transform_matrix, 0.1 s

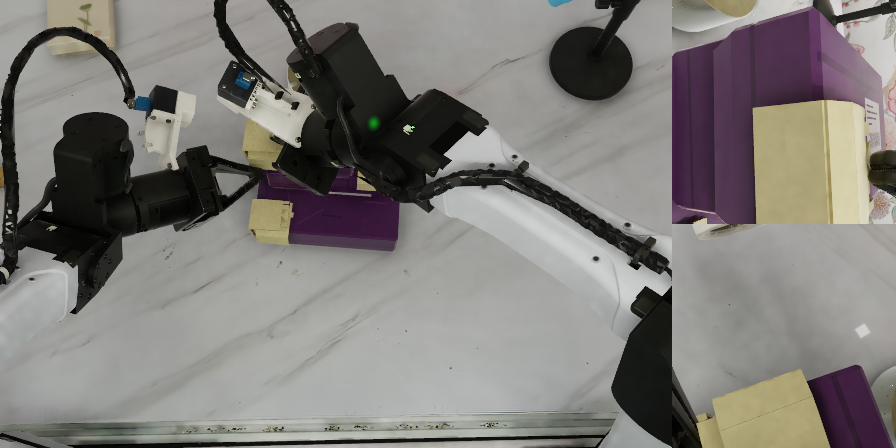R 357 55 170, 39 54 -74, 89 -43 15, 0. L 325 88 136, 39 -83 -40, -12 -48 87, 0. Camera -1 5 851, 35 -1 -94, -2 -100 0
right matrix: 0.241 0.887 0.393 0.357 0.720 -0.435 0.541 0.055 0.651 0.153 -0.744 0.170; gripper: 0.000
left matrix: 0.911 -0.118 0.395 0.325 0.297 -0.477 -0.827 0.088 0.286 0.871 -0.400 0.136; gripper: 0.000

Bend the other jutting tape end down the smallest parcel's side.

right matrix: 0.248 0.890 0.382 0.356 0.727 -0.432 0.534 0.055 0.640 0.145 -0.754 0.168
left matrix: 0.907 -0.147 0.394 0.332 0.285 -0.474 -0.833 0.087 0.309 0.868 -0.389 0.139
